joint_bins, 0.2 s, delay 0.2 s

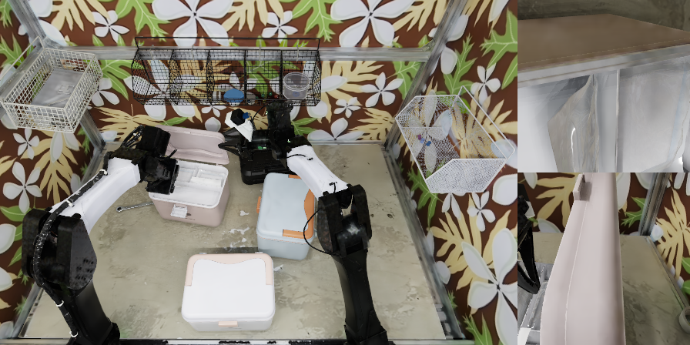R joints 19 132 118 -9 -57 -27, 515 44 247, 17 96 -22, 98 -14 13, 39. L joints -14 107 90 -46 -1 -94, 445 202 144, 43 -8 -90, 88 -16 44, 36. Camera -106 -59 876, 63 0 -78, 0 -100 0

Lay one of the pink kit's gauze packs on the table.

128 128 128 128 128 128 100 128 129 129 127 128 128 64
